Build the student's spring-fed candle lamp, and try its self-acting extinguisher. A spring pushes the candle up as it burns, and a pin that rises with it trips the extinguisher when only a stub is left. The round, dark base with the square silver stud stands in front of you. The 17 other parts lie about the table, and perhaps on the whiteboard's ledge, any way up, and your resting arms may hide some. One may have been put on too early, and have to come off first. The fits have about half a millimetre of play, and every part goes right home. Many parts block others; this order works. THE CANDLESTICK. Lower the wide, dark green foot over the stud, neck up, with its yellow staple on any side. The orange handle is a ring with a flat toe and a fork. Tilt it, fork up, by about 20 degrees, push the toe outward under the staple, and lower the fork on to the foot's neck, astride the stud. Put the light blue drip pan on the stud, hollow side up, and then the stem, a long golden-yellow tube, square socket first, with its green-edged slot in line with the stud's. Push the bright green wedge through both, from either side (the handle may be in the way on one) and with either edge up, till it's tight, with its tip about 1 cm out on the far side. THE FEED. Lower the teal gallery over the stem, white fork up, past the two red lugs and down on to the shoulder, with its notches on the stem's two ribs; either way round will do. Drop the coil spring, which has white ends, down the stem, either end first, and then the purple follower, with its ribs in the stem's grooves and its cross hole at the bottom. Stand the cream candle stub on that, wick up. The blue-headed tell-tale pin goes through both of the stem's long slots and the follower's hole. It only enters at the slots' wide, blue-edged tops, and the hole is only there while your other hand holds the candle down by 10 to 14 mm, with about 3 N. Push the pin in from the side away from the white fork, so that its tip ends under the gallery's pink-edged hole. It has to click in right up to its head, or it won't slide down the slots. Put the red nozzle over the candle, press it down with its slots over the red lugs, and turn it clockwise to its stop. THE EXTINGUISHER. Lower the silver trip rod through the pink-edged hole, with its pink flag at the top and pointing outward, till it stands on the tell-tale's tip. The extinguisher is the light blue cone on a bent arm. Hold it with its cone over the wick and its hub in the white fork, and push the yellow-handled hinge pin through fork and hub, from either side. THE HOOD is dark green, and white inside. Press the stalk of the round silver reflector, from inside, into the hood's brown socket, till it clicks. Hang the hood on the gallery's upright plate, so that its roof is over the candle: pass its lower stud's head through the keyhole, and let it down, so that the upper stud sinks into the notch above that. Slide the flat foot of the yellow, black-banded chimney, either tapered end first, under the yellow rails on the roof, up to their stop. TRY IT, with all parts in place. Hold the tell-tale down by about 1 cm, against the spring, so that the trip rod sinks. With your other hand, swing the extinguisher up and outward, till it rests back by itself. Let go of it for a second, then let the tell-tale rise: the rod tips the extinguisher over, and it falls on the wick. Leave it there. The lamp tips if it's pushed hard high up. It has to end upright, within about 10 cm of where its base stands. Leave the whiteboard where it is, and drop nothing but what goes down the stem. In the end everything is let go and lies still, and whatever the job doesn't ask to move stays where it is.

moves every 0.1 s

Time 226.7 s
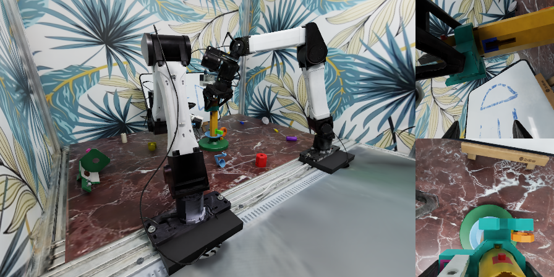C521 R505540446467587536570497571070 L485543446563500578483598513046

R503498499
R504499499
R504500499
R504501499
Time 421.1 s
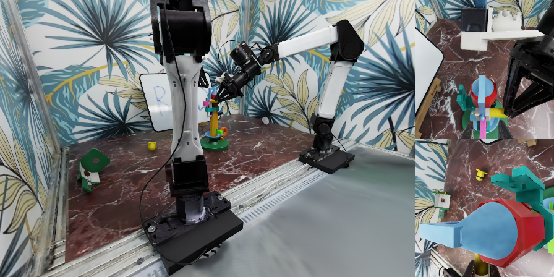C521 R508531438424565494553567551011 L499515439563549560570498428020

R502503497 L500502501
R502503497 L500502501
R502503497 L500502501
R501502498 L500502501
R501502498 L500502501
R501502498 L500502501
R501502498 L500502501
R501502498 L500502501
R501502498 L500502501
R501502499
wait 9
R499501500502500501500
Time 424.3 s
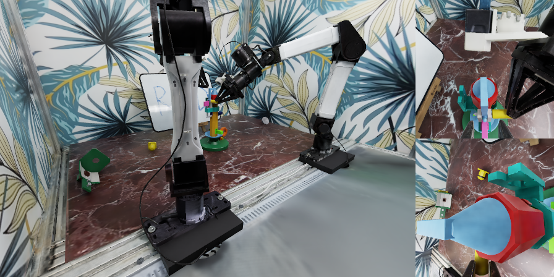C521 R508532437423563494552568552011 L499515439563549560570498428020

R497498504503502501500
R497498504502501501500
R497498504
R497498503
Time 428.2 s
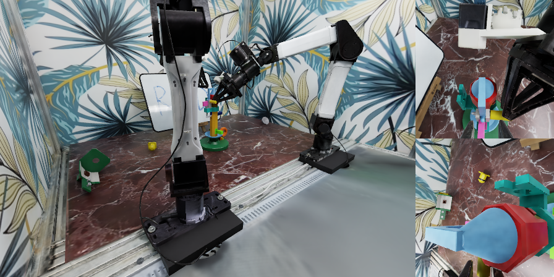C521 R507531438423563494552568553016 L499515439563550560570498429020

R505500499500500499506 L478507493486477499500
R513508497498500495500 L468508488481466497500
R520506497498500494500 L452512481475452495500
R526501497498500494500 L440514478472442493500
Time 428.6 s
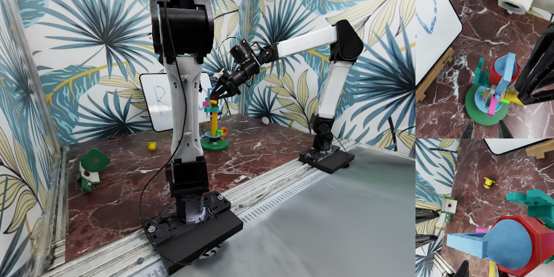C521 R506527440420560496549569554023 L490520437543561566589485457020

R532500499499499493500 L429522479471437490500
R536501501501499493500 L424531480471434488500
R539512511505500490500 L420538479472434488500
R542522519509500489500 L419542478474434489500
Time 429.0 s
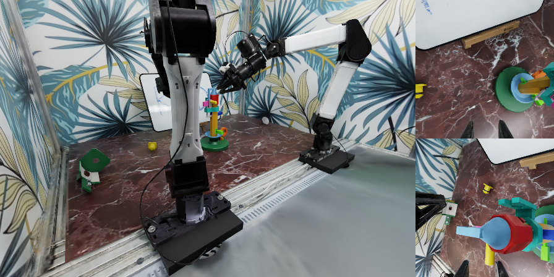C521 R512521444419558500548567557023 L468530434509578562594472521020

R545535534514502485500 L419540474476434491500
R546544546518504482500 L420533470480434494500
R542546556520504479500 L422525464483433498500
R540547563521505477500 L424523459485433500500
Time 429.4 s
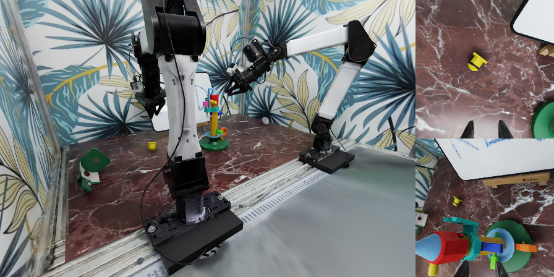C521 R522527462425563518557550565023 L444544427483590540559477578020

R539548565520504475500 L427521451486433504500
R539551565518503473500 L429519445486433507500
R543548563516502472500 L432516439487433512500
R545542562515502473500 L435512436487434515500
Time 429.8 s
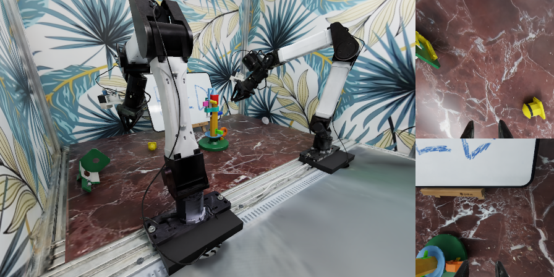C521 R531539483439572534569526567023 L424552415465593513508489599020

R549537559514501473500 L444508438488442517500
R552535557513501473500 L451504443489450517500
R558536552510500472500 L465499455491464515500
R561536548508500471500 L475496465493474512500
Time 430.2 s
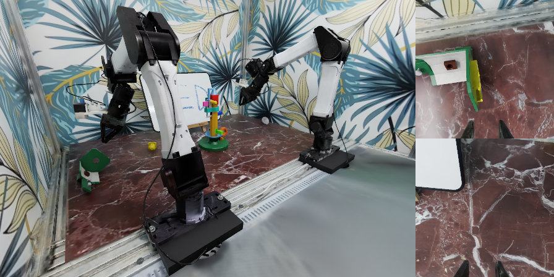C521 R549549508461578549575496566023 L407558399454587482456495590020

R565537543505499470500 L486493477494484508500
R567537539503499470500 L491491484495491505500
R570538533500498470500 L494491488495495504500
R573538528497499471500 L496492488495496503500
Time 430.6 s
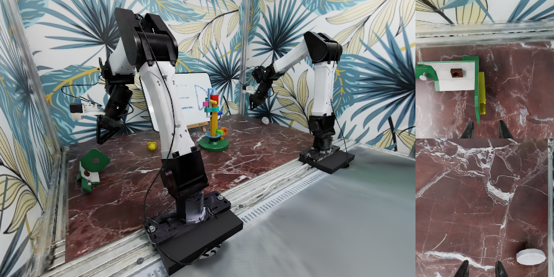C521 R569558524483582555573472563023 L405558397452585478449494586020

R568535519495499474500 L496493488494497502500
R562532512493499477500 L497493489494497502500
R546527503492499482500 L497494491495498501500
R533523497492500487500 L499497493497499501500
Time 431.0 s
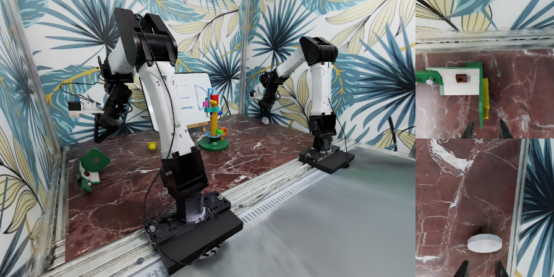C521 R588564532500584555567459562023 L404556395451583474447496585020

R518518491493500492500 L500499495
R510515488493500495500 L501500498
R506514486493500496500
R505514485492501497500
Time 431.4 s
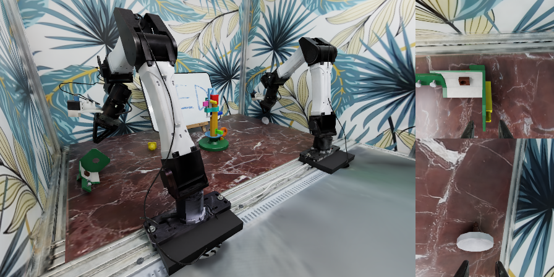C521 R590565534502583556564456563023 L404556394451583473447496585020

R505515485492501497500
R505515485492502497500
R505514485492501497500
R504512486493501498500
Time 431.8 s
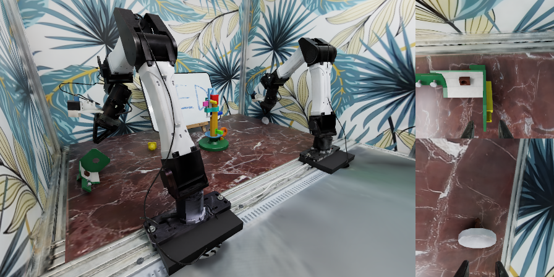C521 R591566532504585553564457564023 L404556394451583472447497585020

R503509489495501499500
R501506493497501499500
R501505495
R501504497
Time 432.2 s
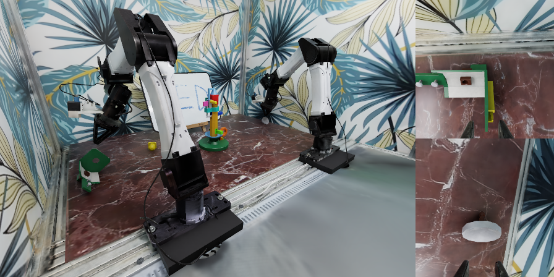C521 R592568530505586550564458565023 L404556393451583472447497585020

R501503498 L500498501
L500498501
L500498501
L499498501
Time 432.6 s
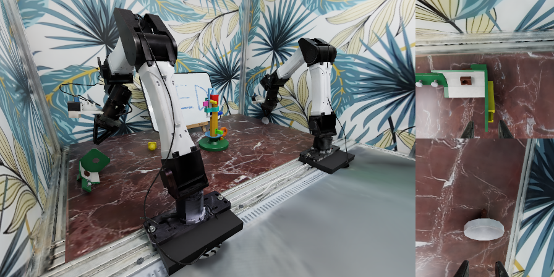C521 R592568530506587549564459565023 L404557394451583472447497585020

L500498501
L500498501
hold
hold
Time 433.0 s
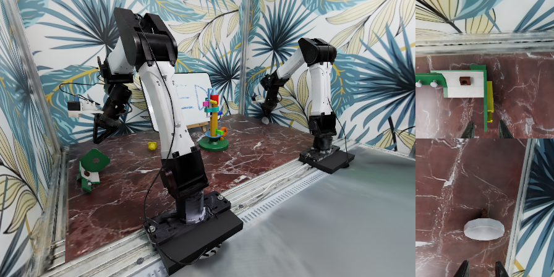C521 R592568530506587549564459565023 L404556394451583473447496585020

hold
hold
hold
R499499501500500500540 L499502500
R499499501500500500540 L497504500
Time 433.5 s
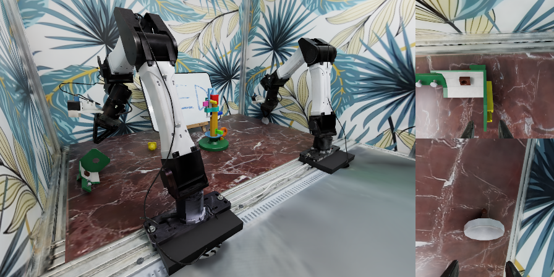C521 R592568530506587549564459565051 L404556394451583473447496585020

R500499501500500500528 L494508499
R500499501500500501508 L492512497
L490516495
R499499501 L489518495499500500500
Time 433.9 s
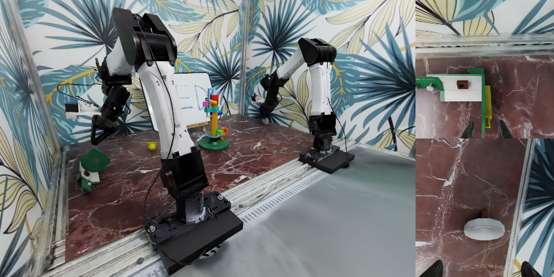C521 R592568530506587549564459565069 L402557393450583474447495584020

R498499501 L489520496
R498499501 L490520496
R498499501 L492518497
R499498501 L493518496
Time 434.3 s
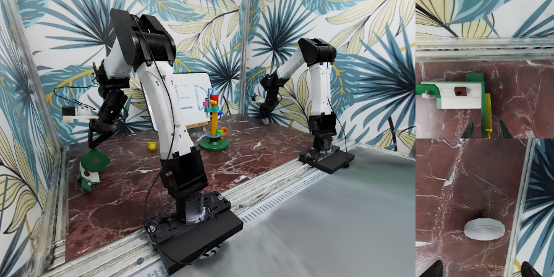C521 R592569530506587549564459565069 L400560392449582474446493584020

R499498501 L494519496497501498500
R499498501 L494521495497501497500
R499498501 L495520495497500497500
R499498501 L496521495496500497500
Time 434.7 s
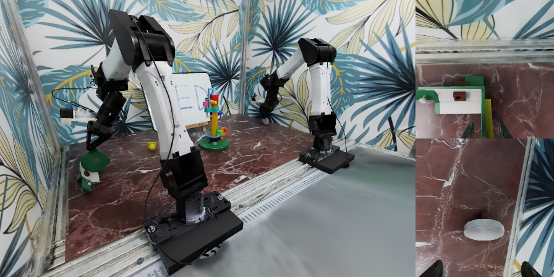C521 R592568530506587550564459565069 L399561391449582474447493584020

L498521494496500496500
L499520495496500496500
L499517495496500496500
L499516497497500497500
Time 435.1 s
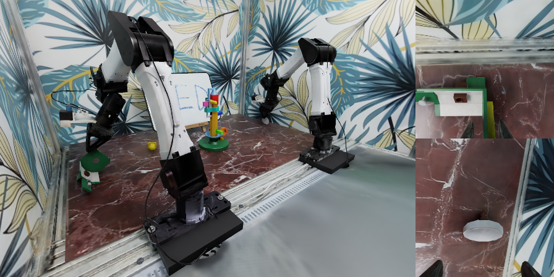C521 R592568530505587550564459565069 L399562390449582474446494584020

L499515497497500497500
L499515497497500497500
L499515497497500497500
L500513497497500497500
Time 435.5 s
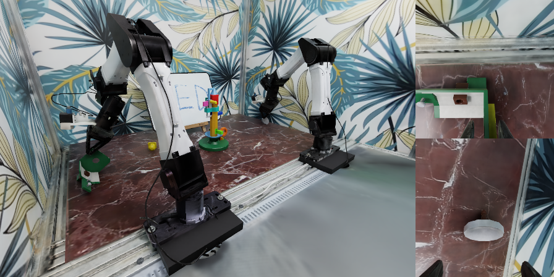C521 R592568530505587549564459565069 L398565390451582472446496584020

L500507498
L500502499
hold
hold
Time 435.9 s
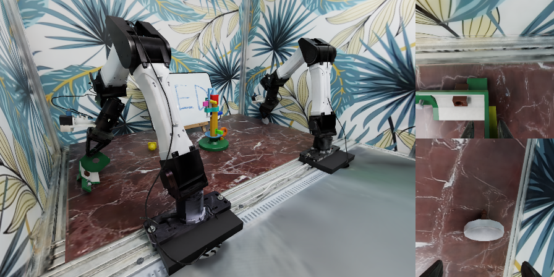C521 R592568530505587549564459565069 L398566390451583472446497584020

hold
hold
L500500500500500500480
L500500500500500500480
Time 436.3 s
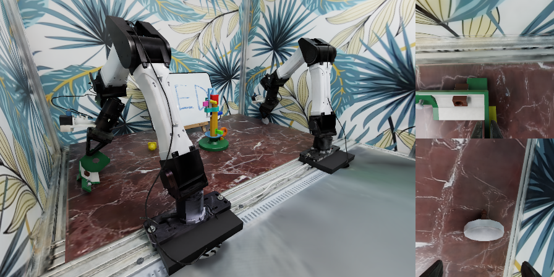C521 R592568530505587549564459565069 L398566390451583472446497584006

L500500500500500500494
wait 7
R500502502
R500504503
R500508506
R500512508501499500500
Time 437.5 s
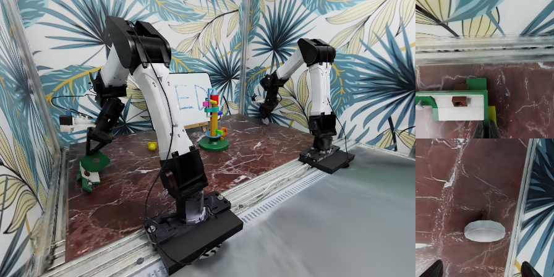C521 R591569530505587549564460565069 L398566390451583472446497584004

R500513511
R500512513503499501500
R501512514503499501500
R501511514503499501500
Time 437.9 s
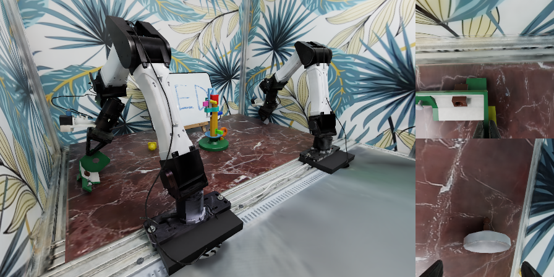C521 R591573532505587549565460565069 L398566390451583472446497584004

R501508511503498501500
R500506510502498501500
R500505510502498500500
R501507509
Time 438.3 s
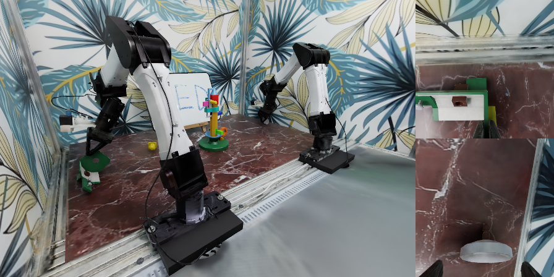C521 R591576534504587549565461565069 L398566390451583472446497584004

R501507508
R502507506
R502506506
R502505506
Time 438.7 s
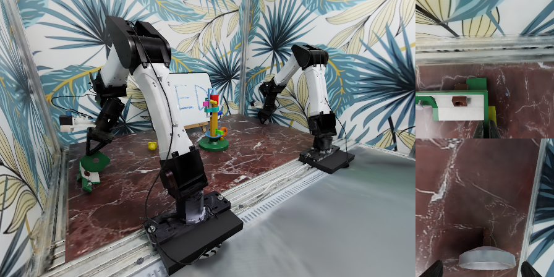C521 R591578535504587549565461565069 L398566390451583472446497584004

R502504505
R502503503
R502502503
R502502503
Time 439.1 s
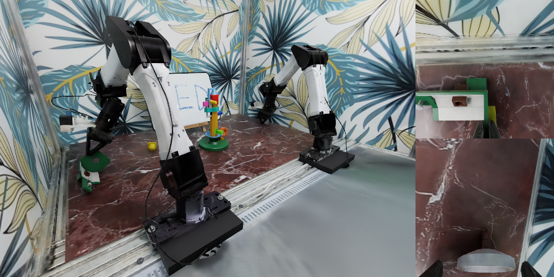C521 R591578536504587549565460565069 L398566390451583472446497584004

R502502502
R501502502
R501502500
R500503499
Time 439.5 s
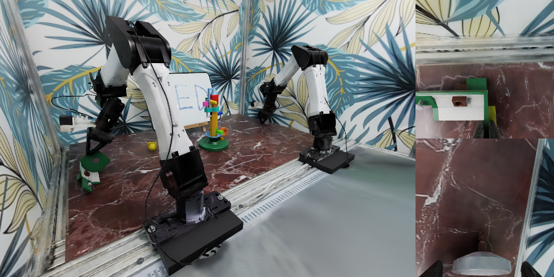C521 R592578537504586551564459565069 L398566390451583472446497584004

R500503498
R501503498
R501503498
R501502497
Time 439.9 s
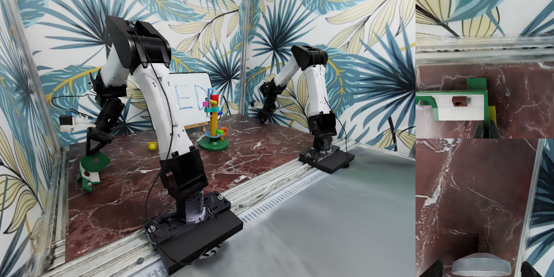C521 R592578537503586551564459565069 L398566390451583472446497584004

R500502498
R500501498
hold
hold
R500500499499500500460
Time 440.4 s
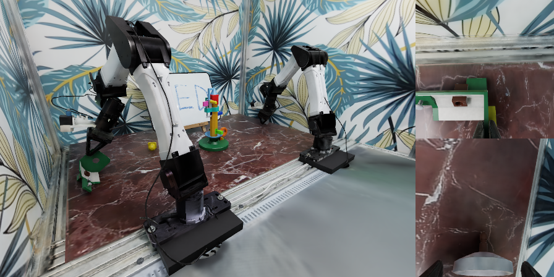C521 R592579537504586550564459565060 L398566390451583472446497584004

R500500499499500500460
R500500499499500500460
R500500499499500500460
R500500499499500500460
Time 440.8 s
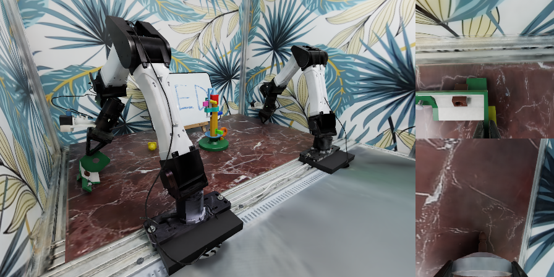C521 R592579536504586550564459565050 L398566390451583472446497584004

R500500499499500500460
hold
hold
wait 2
L500496500
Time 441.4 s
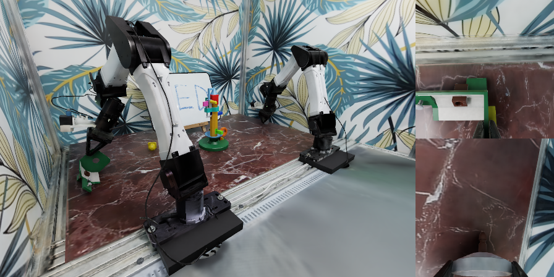C521 R592579536504587550564460566050 L398566390451583472446497584004

L501493499
L502483501499502499497
L503474502498505498497
L508461512495515498497
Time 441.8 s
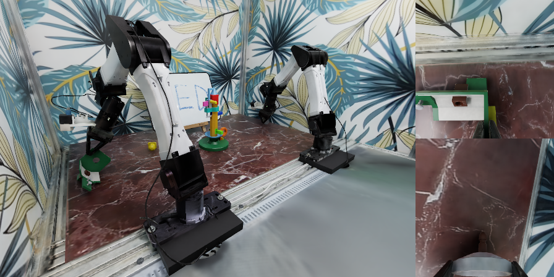C521 R592579536504587550564460566050 L399566389453583471447500585004

L512451523493525498497
L523443536489539497497
L532436549486551498497
L540434554483558499497
